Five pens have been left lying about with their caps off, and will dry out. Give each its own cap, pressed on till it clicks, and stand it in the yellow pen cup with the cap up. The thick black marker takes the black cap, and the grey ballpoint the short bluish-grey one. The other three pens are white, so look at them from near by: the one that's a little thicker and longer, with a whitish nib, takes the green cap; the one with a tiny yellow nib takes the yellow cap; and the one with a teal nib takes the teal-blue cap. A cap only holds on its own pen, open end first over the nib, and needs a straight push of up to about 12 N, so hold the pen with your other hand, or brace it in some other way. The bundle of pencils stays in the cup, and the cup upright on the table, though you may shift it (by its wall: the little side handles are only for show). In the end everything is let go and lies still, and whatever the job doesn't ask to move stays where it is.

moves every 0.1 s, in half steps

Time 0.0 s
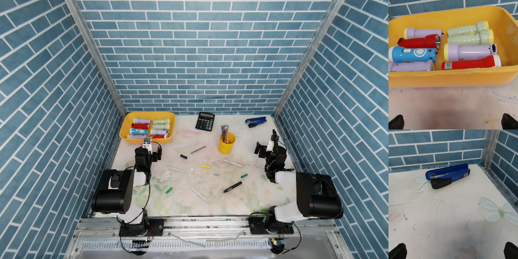C550 R605690384517532593598500482094 L435697383491537593599512505094

R481536484479498510500 L519538481476504494500
R463574467457496518500 L539578464451508491500
R433588447441490524500 L569588443432518488500
R409582436434486524500 L598574436428526488500
R391556415431482521500 L616538418426532491500
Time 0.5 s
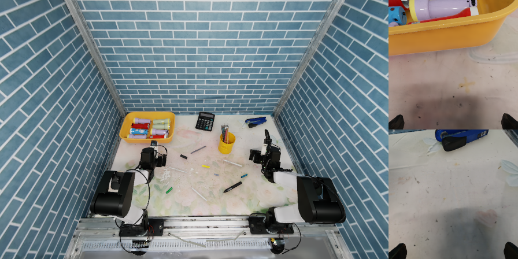C550 R594702377507557582599504489094 L445709376501563578599508492094

R381544394426478518500 L624518399421536496500
R383530368419478513500 L617500380415536504500
R392524350413478507500 L605490365411534511500
R406506342410478496500 L593470361412532518500
R414490339409478489500 L585452359417530522500
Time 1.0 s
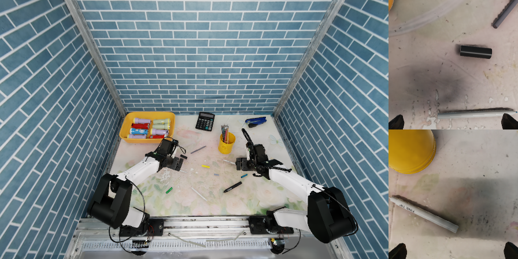C550 R569702358489586550599508507094 L472702361516589543593502462094

R424464353419478483500 L575438375426528525500
R432450369425480480500 L566432383435526525500
R447448406450482479500 L552436416459522524500
R459448439470482480500 L543438448478520520500
R488468458483490485500 L516464465487512516500
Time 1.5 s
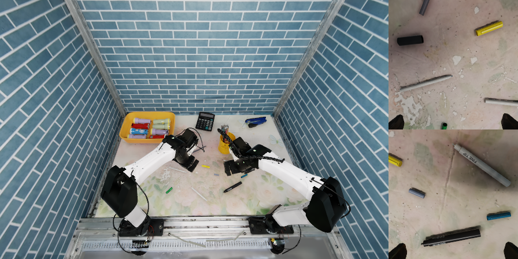C550 R551691344489597522597506524094 L490686350514597520583500444094

R506486471488498487500 L496484478489504512500
R517498480490502488500 L484500483490500511500
R516498486491502491500 L486502488493498510500
R512496490495502493500 L490498493496498507500
R509494491496502494500 L492496494497498505500
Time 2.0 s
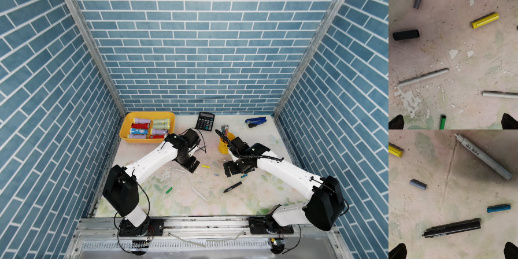C550 R551691342491598519597504524094 L489686347510598517582501443094

R507494495 L495496497
R504496497 L496496498
hold
hold
hold
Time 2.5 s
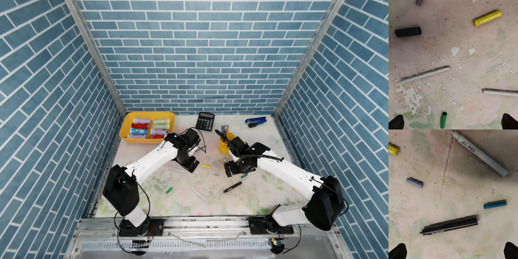C550 R552690342494598518597502523094 L489685347509598516582502443094

hold
hold
R477506515503468513460 L504492497506514485460
R453512530506436523460 L507484495510528471460
R449522552513406531468 L474482467519534463469
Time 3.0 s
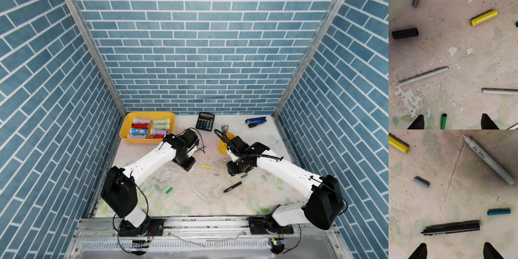C550 R550690342490598517594504533054 L489685347512598516581500441055

R456530569521390533488 L444478447526536457488
R485544582530386533494 L416500419537534458494
R505554588539384533500 L411524405546534458500
R526556581544396529500 L425566405547530466500
R534550574548406529500 L443586419548526473500
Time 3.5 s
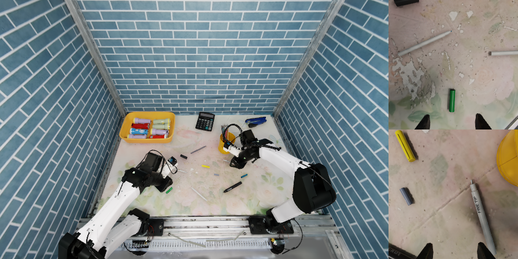C550 R554701360463592516558509581043 L466692327536587534573496432044

R538540549538432522500 L464596443536516482500
R543536531527456514500 L469596459527506491500
R521522511515472510500 L489558481516506495500
R503512499509480509500 L502526496512508495500
R490506493504484509500 L512500506510510494500
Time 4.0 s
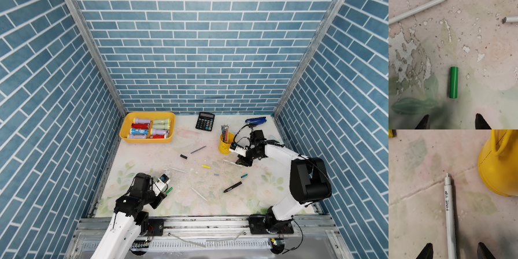C550 R562706366457588519541501591043 L459706319539581543573501432044

R489506490503488508500 L512500506509508496500
R490506488500492509500 L512500506509508496500
R490506488500494509500 L511500505507508495500
R492506489498496508500 L510500503506506496500
R495504493499496506500 L508500502504506497500
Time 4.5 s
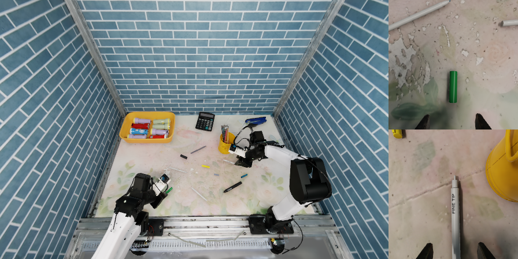C550 R560707365454587517537501593043 L460706320541580545572502430044

L504500500
hold
hold
hold
hold
R494520517505504498500 L502514523501494507500
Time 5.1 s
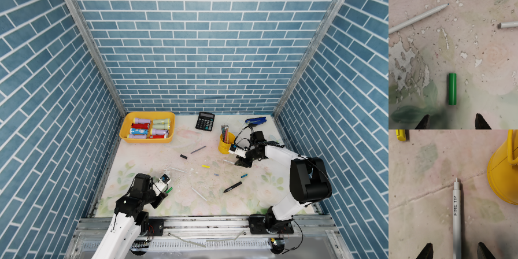C550 R560707365452586518536501593043 L461706320542579545571502429044

R487538534510508498500 L505526547500488513500
R485552528505508498500 L506544541494490517500
R486554520502506496500 L502550530494490515500
R488540514503504495500 L500538522500490509500
R492530512503504495500 L498528517503490504500
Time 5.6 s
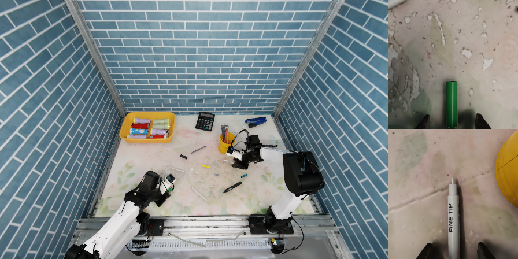C550 R558716367452586518537501593043 L463716322536585538570503428044

R495516506502502496500 L500518509501494503500
R497516496497500496500 L501514498497500501500
R500516491496500495500 L499512493
R500516491496500495500 L496512491495500502500
R500516491494500495500 L494512490494498504500
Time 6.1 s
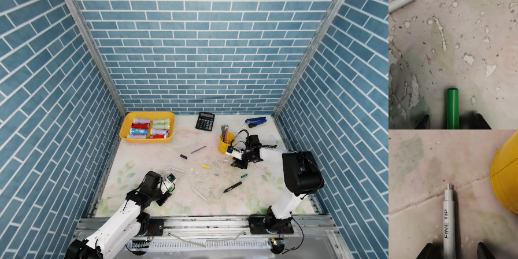C550 R557716368451585520537500593043 L464716324537584539569503428044

R500516491494500495500 L494512490494498504500
R501516489494500495500 L494512490494498504500
R501516489494500495500 L494512490494498504500
R503516490494500495500 L494512490494498504500
R502516492494500495500 L494512490494498504500
R502516492496500495460 L493512492494498504460
R502516492496500494460 L493512492494498504460
R505514496497500492479 L490510493495498504479
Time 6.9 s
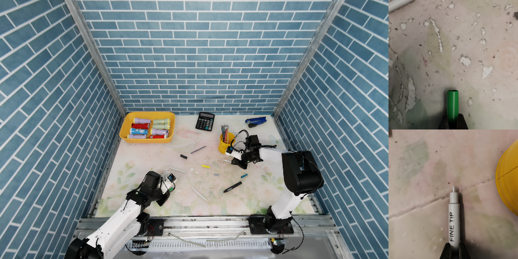C550 R556716367449584518537502593008 L465717323539584539569501428010

R508516497498502490492 L488510492495498506491
R506514496497502492492 L488510492495498506491
R506514496497502492492 L491510491495498506491
R508508480489500490492 L487504486493500510491
R510502463480500490492 L482496482491502513491
R501480449473494491492 L490466506506508514491
R495458435465490493492 L500434531521518515491
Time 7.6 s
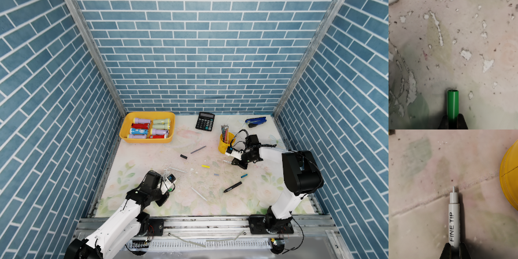C550 R556716365451586513536507593009 L463716322535586537568504427010

R475424426460480500492 L527394575550532517491
R456390432462472508492 L553358615574546513491
R432364449468466515492 L582350634588556516491
R416358453468462519492 L597354640596560520491
R411376450469464520492 L615360631596560520491
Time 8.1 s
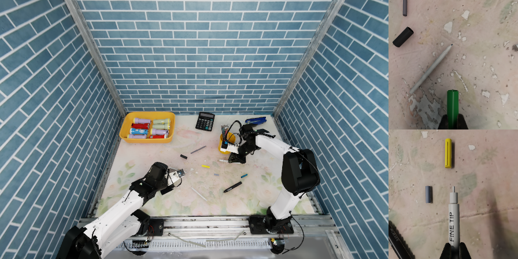C550 R545697360448585490518522596009 L472702337536578552539538416010

R416398448470468518492 L623354628597556516491
R432426449477476515492 L624364609589548510491
R441442461485482512492 L624368591582540502491
R459464461488490510492 L609394563564530497491
R472478463490494506492 L595414542548522493491
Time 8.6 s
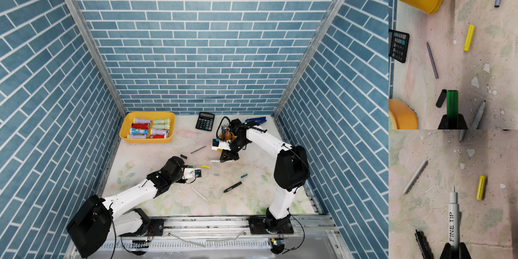C550 R534688355447581475503531595009 L490694349544564563507567426010

R482484473490498506492 L572432526535514489491
R490484479493500505492 L558442514527510487491
R493482483493500505492 L543442517521506486491
R495482484493500505492 L533444519519504485491
R494482486493502505492 L525446522516502486491
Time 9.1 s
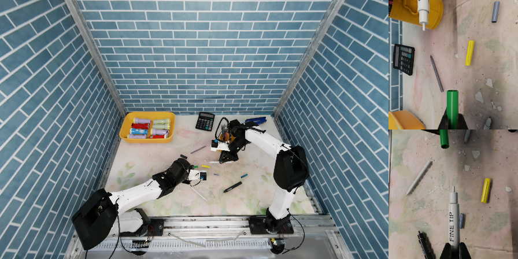C550 R532688353447580473501533595008 L497693349547560564500573432010

R494482486493502505492 L524446519516502486491
R495484488495502504492 L524446519514502485491
R497486492 L524448519514502485491
R497488496 L523450516512502486491
R499490497 L519458512511500488491
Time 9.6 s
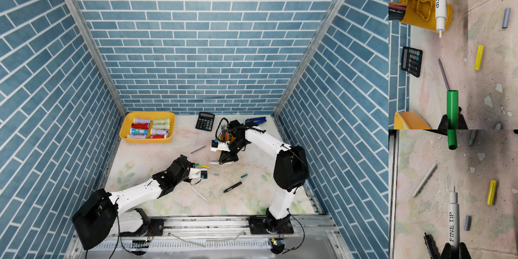C550 R532687352445578470501536593008 L498691350549556566502575434010

R498490499 L512472506506500492491
R499492502 L505486503
R499494502 L500494500
L500496500
hold
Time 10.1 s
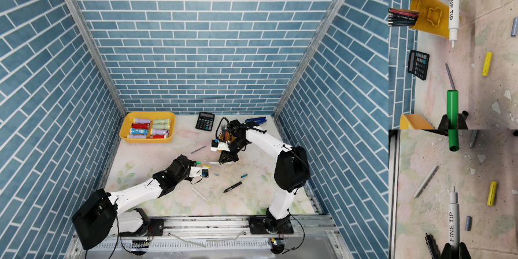C550 R532686351445578471501535594008 L500687351552552568505577437010

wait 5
R498500499500498500492 L503500495500502500491
R494500495500496500492 L506500492
R489500490500494500492 L512500486500506500491
R486500488500492500492 L515502483500508500491
R488500489500494500492 L514502485500506500491
R489500490 L512504486500506500491
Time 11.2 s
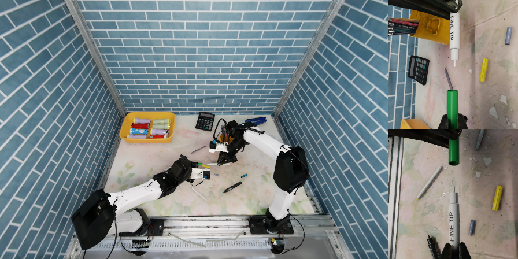C550 R529686349446578469498535593008 L503686349554552566503578437010

R496500495 L506504492
L502502496
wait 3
R497502496500496500492 L505500496
R494500495 L505500494500504500491
R489500495 L512500495500502500491
R484500496501502498492 L515500497500498500491
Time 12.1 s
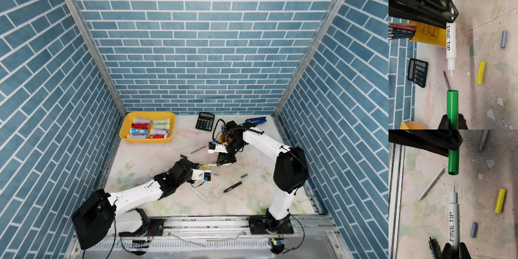C550 R528686348446578468497536593008 L504686347555552565501578437010

R478500495 L521500499499496502491
R474500498501506498492 L528500503497494501491
R451484504507500517492 L559470490501512485491
R427466506510494534492 L584440476505528469491
R410448508513488549492 L604410459508542454491
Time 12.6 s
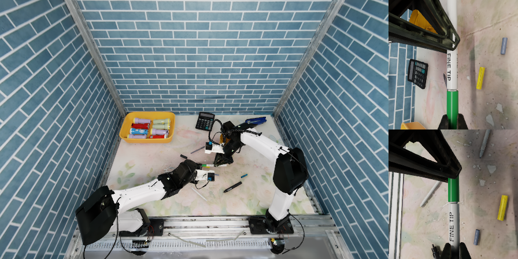C550 R525686347446578469499536593009 L507686347554553566502578437010

R386428507515482566492 L632376440512556441491
R389428506515482566492 L631376441512556441491
R393430508515482564492 L628378442511556443491
R393430508515482564492 L628378444511554443491
R393430508515482564492 L628378444511556443491
R393430508515482564492 L628378444511556443491
R393430508515482564492 L628378444511556443491
R455470504508492529492 L557446477505522473491
R520510501500502491492 L486514511499490506491
R515510501499502493492 L488512510499492506491
R511508501 L492510507498494504491
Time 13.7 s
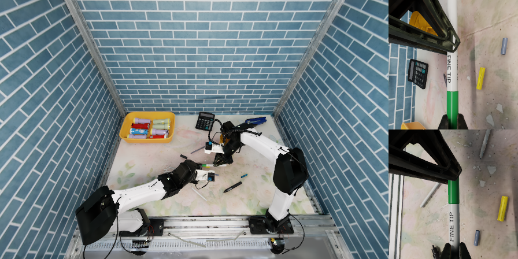C550 R524686347446578469499536593009 L507686347554552566502578437010

R511508501 L495510506498496504491
R511508501 L495510506498494504491
R511508501 L495510506498494504491
R511508501 L495510506498494504491
R510508503 L494510508
R508506502 L494508508
R507504499 L493506505
R505502498 L494504504
